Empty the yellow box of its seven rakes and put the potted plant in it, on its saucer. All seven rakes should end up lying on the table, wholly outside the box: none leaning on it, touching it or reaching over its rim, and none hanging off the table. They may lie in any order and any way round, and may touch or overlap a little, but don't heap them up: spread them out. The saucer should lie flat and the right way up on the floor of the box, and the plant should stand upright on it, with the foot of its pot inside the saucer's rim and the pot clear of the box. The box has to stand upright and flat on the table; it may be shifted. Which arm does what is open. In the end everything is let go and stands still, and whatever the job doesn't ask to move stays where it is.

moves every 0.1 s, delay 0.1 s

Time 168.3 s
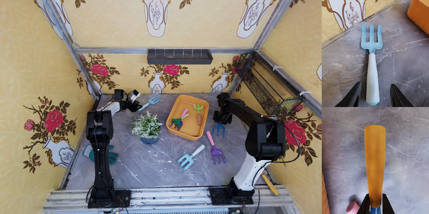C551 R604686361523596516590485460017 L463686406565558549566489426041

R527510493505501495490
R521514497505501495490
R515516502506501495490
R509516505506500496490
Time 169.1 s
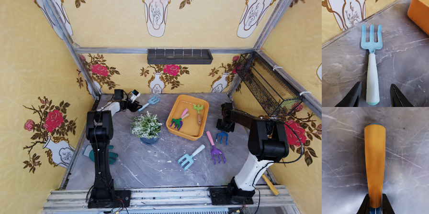C551 R612699358527594519589483458017 L463686406565558549566489426041

R502498502
R502499500500500499520
R502499499500500499520
R502499499500500499515
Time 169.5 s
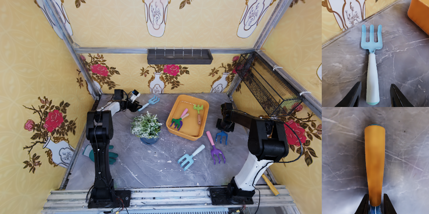C551 R612699359527594520589483458028 L463686406565558549566489426041

hold
R497486496
R493473493
R492459492
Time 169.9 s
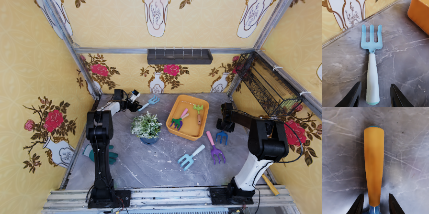C551 R612699358528594518589481458035 L463686406565558549566489426041

R492446495
R484443508502497501489
R476449515501495503489
R468462519499493504493
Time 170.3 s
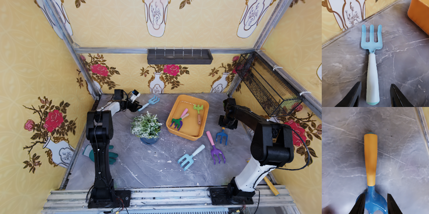C551 R610684361528593521590482460025 L463686406565558549566489426041

R463473519497492505500
R460484519495492506500
R469495510494494505500
R469497512495495505500
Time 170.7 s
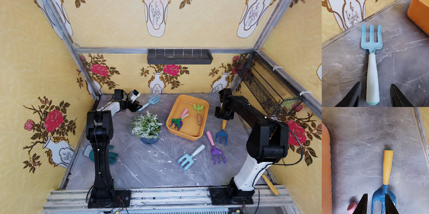C551 R601676369524594524593484468024 L463686406565558549566489426041

R467496515496495505500
R460494524497493506500
R466495518498495506500
R467500516498495506500
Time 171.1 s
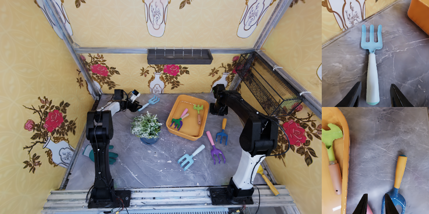C551 R594675376521595524595486473024 L463686406565558549566489426041

R467503516497495505500
R465504521498494505500
R466504519498495505500
R470504512497495505500
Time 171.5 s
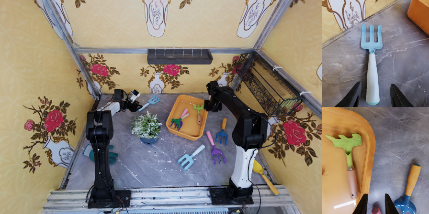C551 R586676383518595525597488479024 L463686406565558549566489426041

R476503509497496505500
R478504508498497504500
R479505506498497504500
R480504505498497503500
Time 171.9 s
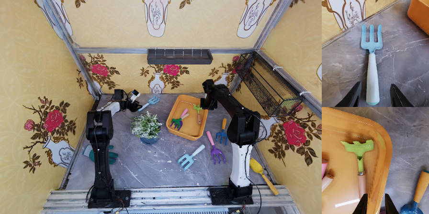C551 R581677388515596525598490482024 L463686406565558549566489426041

R481503504498497503500
R482502504498497503500
R483502503498497504500
R483503503498497504500
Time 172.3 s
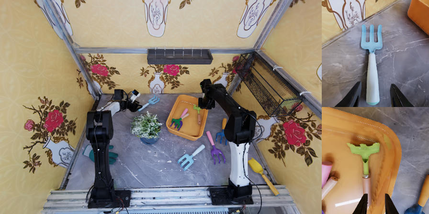C551 R578678390513596525598490484024 L463686406565558549566489426041

R484503502498498503500
R486502500498498503500
R487501498498498503500
R488501497498498503500
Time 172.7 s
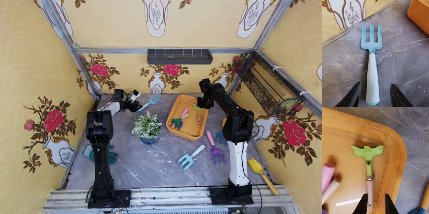C551 R577679391513596525598491485024 L463686406565558549566489426041

R489500498499498502500
R489500498
R491500499
R494500499
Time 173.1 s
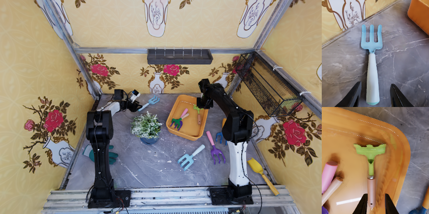C551 R576679390511596525599492486024 L463686406565558549566489426041

R498501500
hold
hold
hold
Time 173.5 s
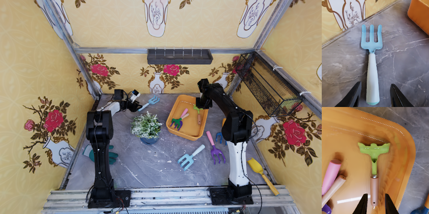C551 R574679390510596524599493487024 L463686406565558549566489426041

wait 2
R500511505
R500522510
R501535515
R502542518
R503529514
R504525512
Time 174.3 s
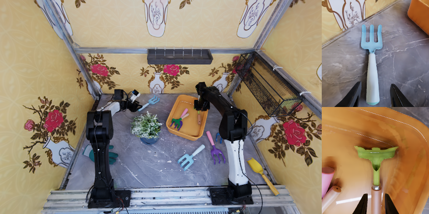C551 R574689393511597522599492487024 L463686406565558549566489426041

R505523510
R505524511
R505527508
R506520505
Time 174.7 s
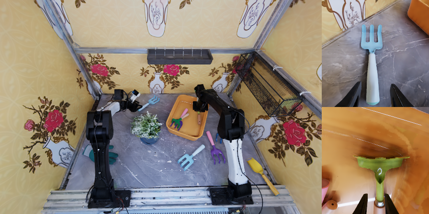C551 R573696396510597524599493487024 L463686406565558549566489426041

R506512503
R505508501
R505508499
R505508499
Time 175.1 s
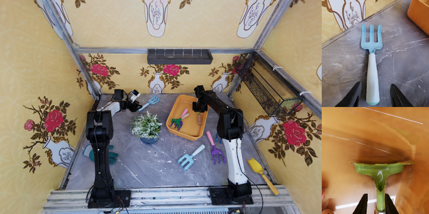C551 R574697397510596525599493487024 L463686406565558549566489426041

R505508499
R505507498498500500482
R503506497498500500482
R501506497498500500492
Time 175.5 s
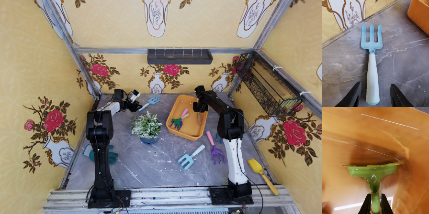C551 R575697398511596526599493486009 L463686406565558549566489426041

R500509494497500500500
R501496492497500500500
R501483490497500500500
R502466480497500500500
R503450471
R503436470
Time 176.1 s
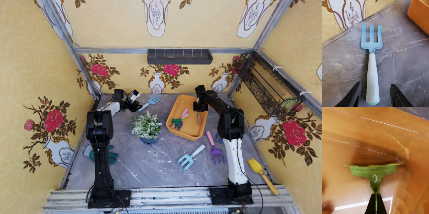C551 R575696395510597523599493487002 L463686406565558549566489426041

R503424476
R501436488504500501500
R500453493504500500500
R500470495
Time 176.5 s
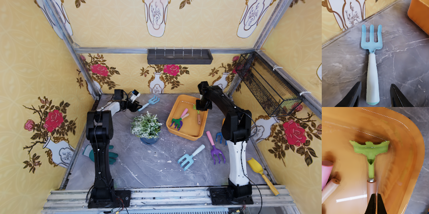C551 R576683390510597523599493487002 L463686406565558549566489426041

R500476496
R500476498503500500500
R500476500504500500500
R500475501505500500500
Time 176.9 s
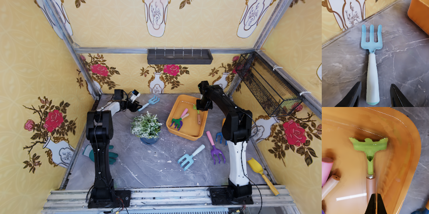C551 R576683389510597520599492487002 L463686406565558549566489426041

R500478502505500500500
R500485502503501500500
R501494502
R501504501
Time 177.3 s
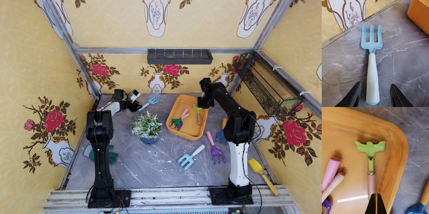C551 R576675389510596525599494487002 L463686406565558549566489426041

R501509498
R501509499
R501509499
R500509499
R500508500
R500508500
R500508500
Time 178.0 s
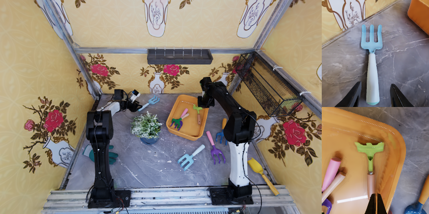C551 R576675389510596525599493487002 L463686406565558549566489426041

R500507500
R500504500
hold
hold
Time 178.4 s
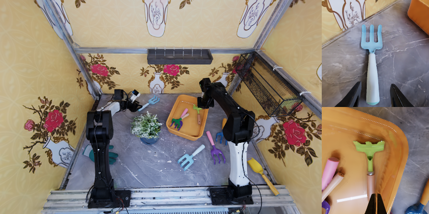C551 R576677389510597523599493487002 L463686406565558549566489426041

hold
R500499500501500500521
R500500500501499500521
R496513504501499500512
